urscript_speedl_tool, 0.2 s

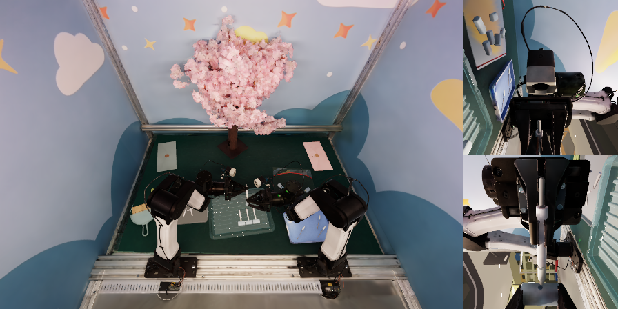R 76 746 349, -99 1 -11, 1 100 -2, 31. L 59 748 413, 100 1 -1, 1 -100 2, 4. Camera 883, 0 77 63, 100 0 0

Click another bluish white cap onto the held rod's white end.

speedl(in_tool([0.000, 0.001, -0.002, 0.00, 0.00, 0.00]), a=5) # right
rq_move(188) # right
speedl(in_tool([0.000, 0.000, 0.000, 0.00, 0.00, 0.00]), a=5) # left
rq_move(252) # left
